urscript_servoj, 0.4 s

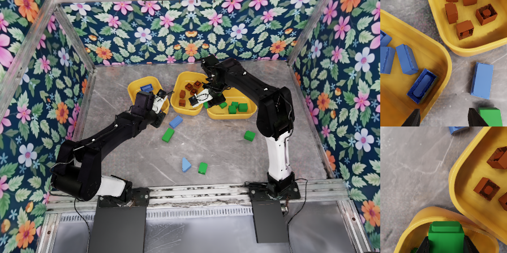R joints 30 122 109 -66 -9 -83, 385 -61 114, 7 22 -97, 91 38 15, 31. L joints -22 79 44 -13 -1 14, 342 168 115, 62 -23 -75, -53 -83 -18, 48. Camera -156 36 896, 48 -1 -88, -4 -100 -1
servoj([0.5229, 2.1285, 1.8949, -1.1491, -0.1546, -1.4537]) # right
rq_move(170) # right
servoj([-0.3789, 1.3763, 0.7709, -0.2252, -0.0185, 0.2389]) # left
rq_move(123) # left

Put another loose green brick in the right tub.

servoj([0.4480, 2.1109, 1.8322, -1.0243, -0.0600, -1.3305]) # right
rq_move(255) # right
servoj([-0.5305, 1.2243, 0.6565, -0.2691, -0.0690, 0.0415]) # left
rq_move(121) # left
